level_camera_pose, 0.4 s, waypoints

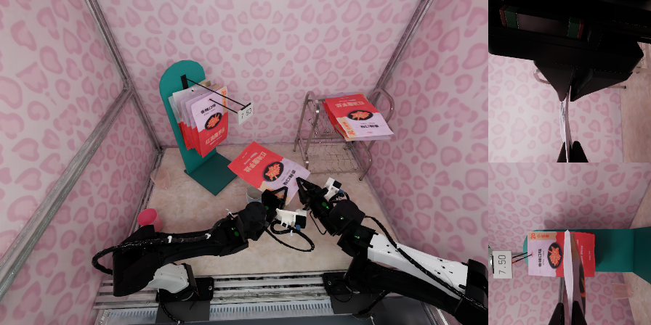R 191 575 415, -47 -6 88, -4 100 5, 5. L 135 578 382, 62 1 78, 7 99 -7, 4. Camera 870, 0 75 66, 100 0 0
R548644354453494588496600505005 L534645345562501578507599493004

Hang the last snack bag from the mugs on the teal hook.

R547644354452495588499600505002 L533645345562502579506600493000
